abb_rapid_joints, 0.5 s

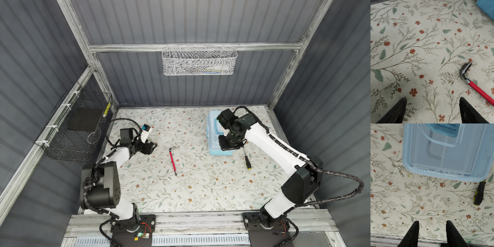R joints 30 94 89 -74 4 24, 289 -144 183, 18 5 -98, 11 -99 -3, 31. L joints 5 90 47 -8 30 23, 387 258 88, 59 -45 -67, -52 -85 11, 65. Camera -122 54 884, 63 0 -77, -2 -100 -2
T_ROB_R: MoveAbsJ [30.3,93.8,89.4,-74.5,3.9,24.2], vmax, fine, tool0;
T_ROB_R: g_MoveTo 31.4;
T_ROB_L: MoveAbsJ [5.4,89.5,47.4,-7.9,30.2,23.1], vmax, fine, tool0;
T_ROB_L: g_MoveTo 65.5;

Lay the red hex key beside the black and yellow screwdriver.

T_ROB_R: MoveAbsJ [40.4,104.3,102.2,-75.8,7.5,33.1], vmax, fine, tool0;
T_ROB_R: g_MoveTo 30.8;
T_ROB_L: MoveAbsJ [10.3,81.1,44.0,-8.0,21.6,17.4], vmax, fine, tool0;
T_ROB_L: g_MoveTo 64.5;
